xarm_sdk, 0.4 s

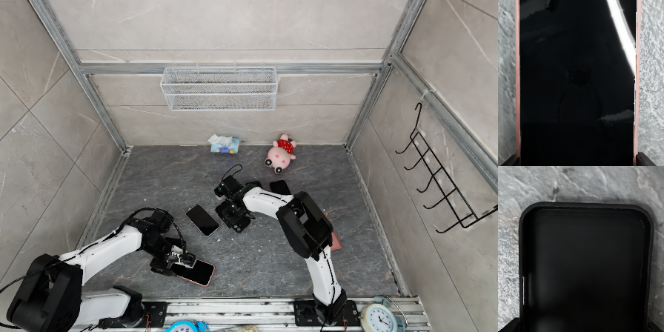R 344 2 17, 23 23 -94, 71 -71 0, 74. L 151 188 26, -11 -34 -93, -95 31 0, 74. Camera -117 -57 888, 64 -1 -77, -1 -100 0
right.set_servo_cartesian([343.9, 2.4, 16.8, -179.8, -19.1, 44.8])
right.set_gripper_position(686)
left.set_servo_cartesian([151.5, 188.0, 26.3, 179.8, -20.8, -108.2])
left.set_gripper_position(686)

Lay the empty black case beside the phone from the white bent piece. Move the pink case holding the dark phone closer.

right.set_servo_cartesian([343.9, 2.2, 16.9, -179.8, -19.1, 44.8])
right.set_gripper_position(556)
left.set_servo_cartesian([144.6, 179.3, 17.2, 179.1, -24.4, -108.7])
left.set_gripper_position(516)
